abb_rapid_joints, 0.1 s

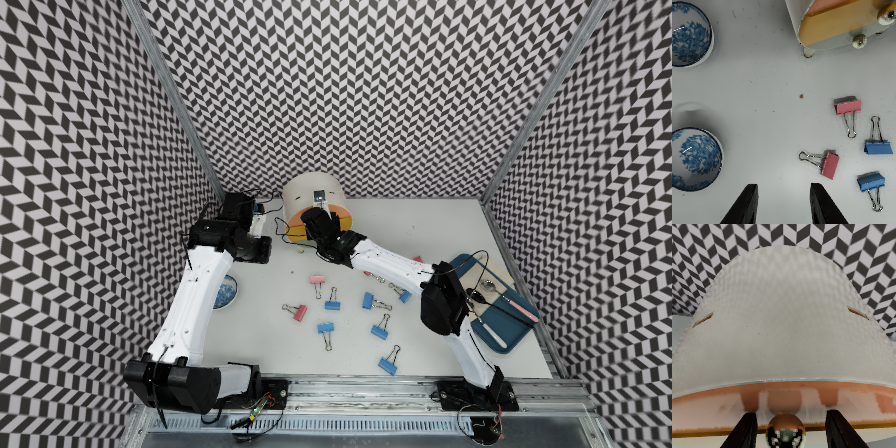R joints 53 130 117 -16 38 19, 461 126 221, 90 17 -40, 18 -98 0, 43. L joints -6 76 86 -74 -1 0, 297 279 258, 43 -3 -90, -9 -100 -1, 31. Camera -103 64 880, 63 1 -78, 1 -100 -1
T_ROB_R: MoveAbsJ [53.0,129.6,117.1,-16.4,38.5,19.0], vmax, fine, tool0;
T_ROB_R: g_MoveTo 43.4;
T_ROB_L: MoveAbsJ [-5.7,76.2,86.4,-73.8,-0.8,0.0], vmax, fine, tool0;
T_ROB_L: g_MoveTo 31.2;

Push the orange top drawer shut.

T_ROB_R: MoveAbsJ [52.2,133.1,122.3,-19.2,35.7,17.9], vmax, fine, tool0;
T_ROB_R: g_MoveTo 43.1;
T_ROB_L: g_MoveTo 31.9;
